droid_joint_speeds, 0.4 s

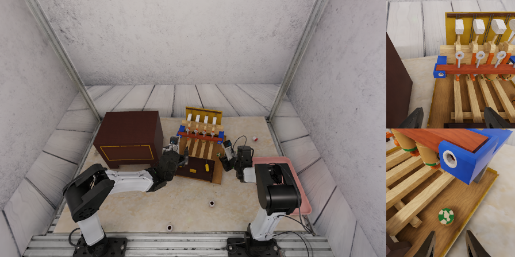R joints 2 98 37 25 -22 -15, 407 -229 54, 72 39 -58, 47 -88 -1, 38. L joints -49 104 54 30 -35 -13, 393 3 159, 94 -20 -28, -20 -98 1, 72. Camera -129 -73 881, 67 1 -74, 0 -100 -1

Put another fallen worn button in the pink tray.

[0.03, 0.08, 0.03, 0.06, 0.03, 0.02, 0.59, 0.00, 0.00, 0.00, 0.00, 0.00, 0.00, 0.22]
